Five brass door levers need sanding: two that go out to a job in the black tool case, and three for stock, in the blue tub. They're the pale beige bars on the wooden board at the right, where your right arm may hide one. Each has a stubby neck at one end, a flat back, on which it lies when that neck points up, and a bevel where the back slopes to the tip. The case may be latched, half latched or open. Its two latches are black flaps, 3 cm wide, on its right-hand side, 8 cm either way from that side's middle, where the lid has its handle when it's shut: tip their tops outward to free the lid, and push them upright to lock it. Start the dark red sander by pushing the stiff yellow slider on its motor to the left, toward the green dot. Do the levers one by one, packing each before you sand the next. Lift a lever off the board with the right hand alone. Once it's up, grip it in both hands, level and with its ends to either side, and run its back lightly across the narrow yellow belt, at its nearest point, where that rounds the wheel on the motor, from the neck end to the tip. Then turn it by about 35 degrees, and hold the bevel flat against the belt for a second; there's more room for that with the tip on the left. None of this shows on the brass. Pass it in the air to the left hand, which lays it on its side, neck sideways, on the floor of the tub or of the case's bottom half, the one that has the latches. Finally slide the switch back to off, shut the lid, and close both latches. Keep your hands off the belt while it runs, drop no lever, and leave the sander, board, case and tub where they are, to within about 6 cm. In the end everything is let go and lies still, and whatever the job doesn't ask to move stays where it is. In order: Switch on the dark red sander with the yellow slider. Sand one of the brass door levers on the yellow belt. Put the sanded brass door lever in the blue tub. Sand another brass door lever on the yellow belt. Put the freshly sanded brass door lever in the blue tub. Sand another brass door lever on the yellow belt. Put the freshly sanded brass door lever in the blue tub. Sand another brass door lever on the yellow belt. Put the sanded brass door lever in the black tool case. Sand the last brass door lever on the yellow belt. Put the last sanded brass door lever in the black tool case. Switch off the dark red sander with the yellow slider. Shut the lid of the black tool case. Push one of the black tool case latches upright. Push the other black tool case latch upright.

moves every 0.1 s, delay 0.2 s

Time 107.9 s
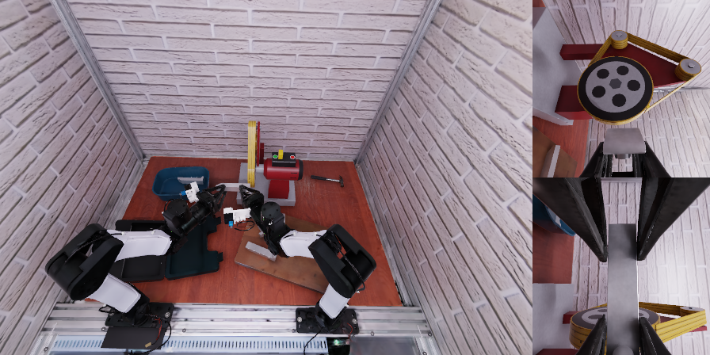C550 R487665379446503584497400502027 L473669379560499580501400498027

R499497516 L501497516
R499497515 L501497516
R503497511 L505497512
R506498507 L508497507
R509498504 L511498504
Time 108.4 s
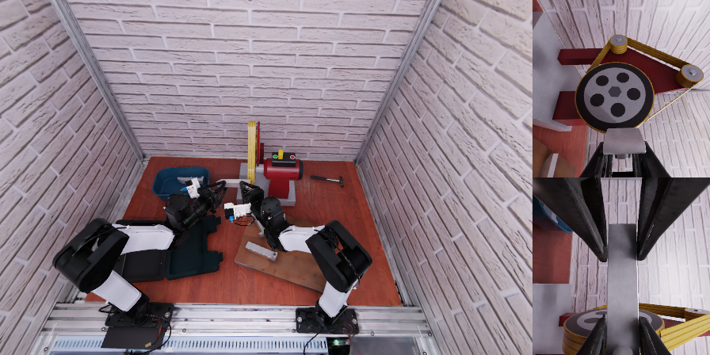C550 R487665383446503584497400502027 L473668384560498580501400497027

R512496503 L512496504
R515494503 L515494504
R516492502503501500490 L516491504
R518489502504502499490 L517489503
R518489502505502499490 L518488503
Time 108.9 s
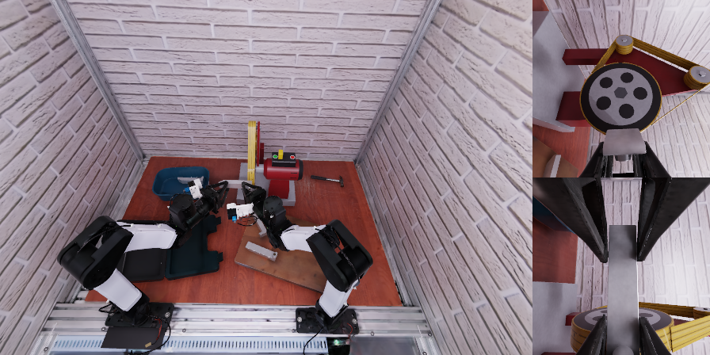C550 R489668384445506583498400505027 L475671385559501581502400500027

R518490502504502499490 L518490503
R518492502504502499490 L518492502
R518492502504502499490 L518492502
R519491502504503499490 L518491502
R519491502504503499490 L518490502
